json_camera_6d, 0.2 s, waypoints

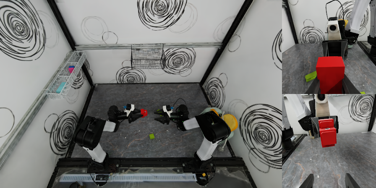R 107 156 825, -100 -1 6, 5 -73 68, 48. L 1 134 797, 99 -10 4, 10 77 -62, 31. Camera 885, -1 -64 -77
{"right": {"position": [0.107, 0.156, 0.825], "rotation": [-0.035, -0.686, -0.727, 0.049, -0.728, 0.684], "gripper": 0.048}, "left": {"position": [0.001, 0.134, 0.797], "rotation": [-0.031, -0.625, -0.780, 0.103, 0.774, -0.625], "gripper": 0.031}}

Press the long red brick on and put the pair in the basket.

{"right": {"position": [0.112, 0.170, 0.827], "rotation": [-0.074, -0.788, -0.611, 0.072, -0.615, 0.785], "gripper": 0.050}, "left": {"position": [-0.032, 0.120, 0.778], "rotation": [-0.016, -0.667, -0.745, 0.234, 0.722, -0.652], "gripper": 0.000}}
